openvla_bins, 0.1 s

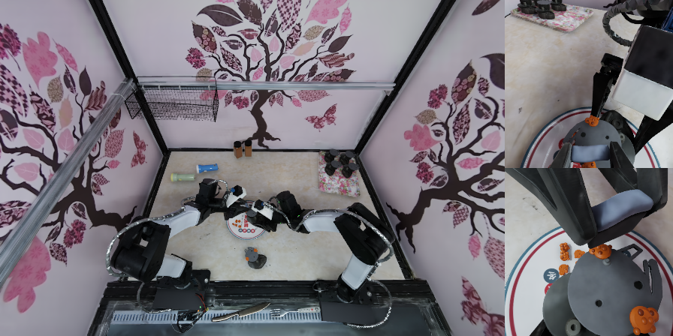R 21 223 898, -80 20 56, 24 -75 62, 55. L -32 161 860, 88 11 46, 24 72 -64, 29. Camera 903, 1 -63 -78

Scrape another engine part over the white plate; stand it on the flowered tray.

128 128 128 128 128 128 39 129 131 132 128 128 128 0
